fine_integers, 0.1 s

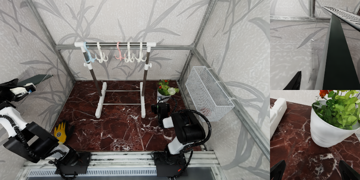R 376 -292 82, 90 -13 -42, -5 -98 21, 93. L 307 582 395, 97 20 -12, -11 -5 -99, 39. Camera -147 -76 843, 67 -1 -74, -1 -100 1
37554,-29207,8205,24902,1002,15599,9300,30728,58234,39522,-14165,11152,-10263,3933

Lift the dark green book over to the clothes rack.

37560,-29203,8216,24900,1001,15604,9300,30999,57657,40389,-13912,11106,-10547,4047
